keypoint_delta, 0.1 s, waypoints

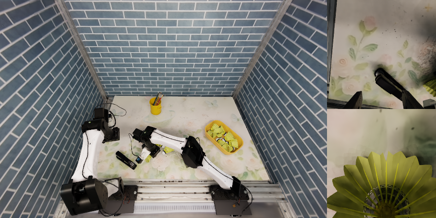R -74 869 348, 3 100 -2, -76 3 65, 53. L -287 694 368, -5 95 30, 99 0 17, 52. Camera 883, 0 77 64, 100 0 0

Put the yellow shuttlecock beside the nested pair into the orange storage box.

R497501498491503506497499500 L501500501502500500493499498
